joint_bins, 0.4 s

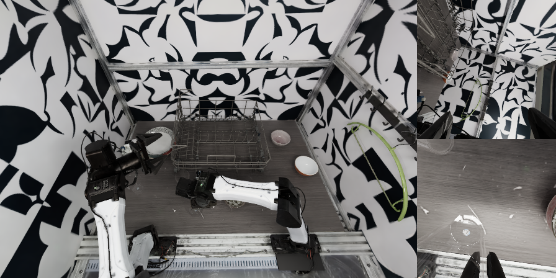R joints 74 118 104 -71 9 65, 145 90 116, 17 5 -98, 13 -99 -2, 7. L joints 20 50 65 -35 65 -85, 248 229 386, 65 -74 -16, 31 7 95, 87. Camera -120 67 885, 63 -1 -78, -2 -100 0

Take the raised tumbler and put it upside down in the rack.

128 129 128 128 127 129 0 128 128 128 128 128 128 255
